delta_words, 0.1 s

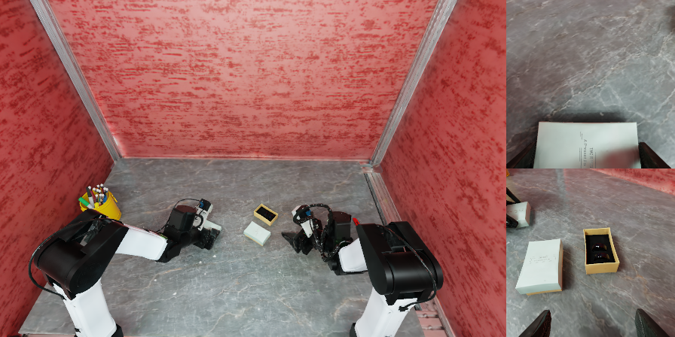R 125 754 470, -68 41 62, 68 1 74, 63. L -163 795 497, 34 68 65, 89 0 -46, 79. Camera 815, 0 71 71, 100 0 0

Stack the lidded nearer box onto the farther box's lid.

R right 0 tipaway 0 open 1 L right 19 up 62 away 12 tipaway 8 cw 1 tipright 5 close 3
